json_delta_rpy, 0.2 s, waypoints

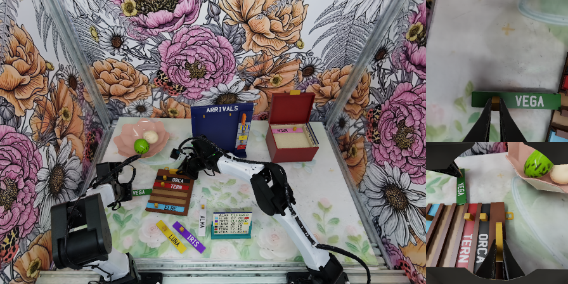R 420 183 33, 9 77 -63, 99 -12 0, 10. L 317 398 29, 46 8 -88, 13 -99 -3, 11. Camera -140 58 887, 65 -2 -76, -1 -100 2

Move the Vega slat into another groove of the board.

{"right": {"position": {"x": -0.1, "y": -1.2, "z": -2.0}, "rotation": {"roll": -0.2, "pitch": 0.1, "yaw": 0.0}, "grip": 0.00}, "left": {"position": {"x": 3.0, "y": -3.4, "z": 0.0}, "rotation": {"roll": -0.7, "pitch": 0.0, "yaw": -4.3}, "grip": 0.00}}
